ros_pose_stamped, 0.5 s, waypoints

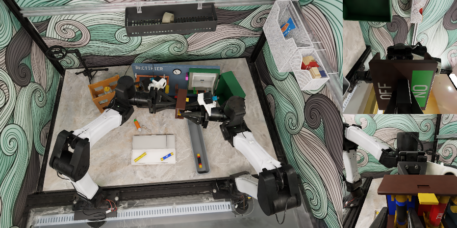R 264 -96 292, 18 98 1, 98 -18 -7, 25. L 301 -52 295, -22 -98 -1, 4 -2 100, 13. Camera -103 -26 992, 46 -2 -89, -7 -100 -1
right_pose: {position: {x: 0.2641, y: -0.0956, z: 0.2916}, orientation: {x: -0.558, y: -0.430, z: -0.529, w: 0.474}}
right_gripper: {position: 0.0249}
left_pose: {position: {x: 0.3006, y: -0.0522, z: 0.2950}, orientation: {x: 0.710, y: -0.063, z: -0.091, w: 0.696}}
left_gripper: {position: 0.0129}

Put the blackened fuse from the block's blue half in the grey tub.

right_pose: {position: {x: 0.2716, y: -0.0884, z: 0.2953}, orientation: {x: -0.557, y: -0.424, z: -0.546, w: 0.460}}
right_gripper: {position: 0.0253}
left_pose: {position: {x: 0.3007, y: -0.0520, z: 0.2944}, orientation: {x: 0.710, y: -0.061, z: -0.092, w: 0.695}}
left_gripper: {position: 0.0000}
